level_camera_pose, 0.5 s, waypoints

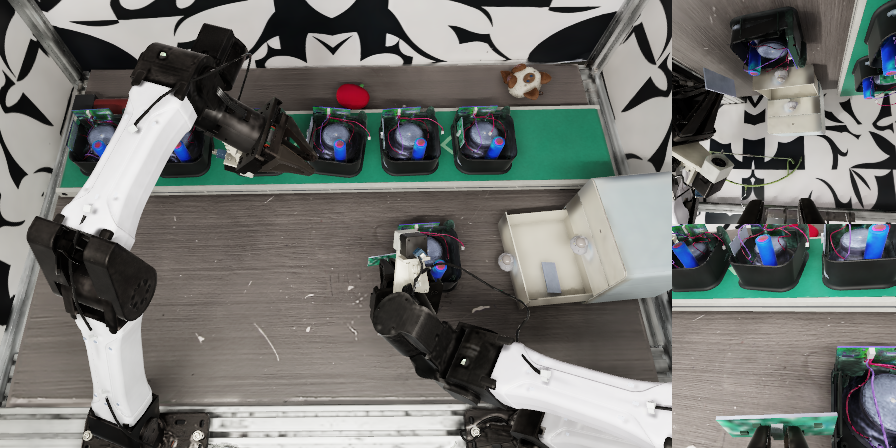R 65 747 260, -24 48 84, 97 18 17, 6. L -58 631 381, 78 60 -17, 22 -1 98, 17. Camera 881, -2 91 41, 100 2 0
R516687315476548584597518517006 L485658345578560483522499598017

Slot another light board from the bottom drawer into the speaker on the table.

R511677321476524594577564504000 L486658345578560483522499598017
